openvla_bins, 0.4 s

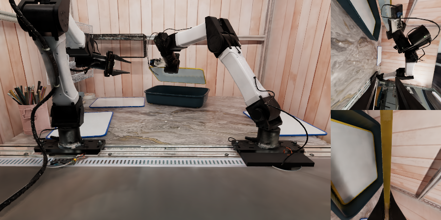R 52 -214 1110, 24 24 94, 17 -96 21, 6. L -160 -180 879, 93 11 36, 19 -96 -20, 39. Camera 314, 0 -96 -29

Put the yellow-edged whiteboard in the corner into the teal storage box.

128 128 128 128 128 128 0 128 128 128 128 128 128 108
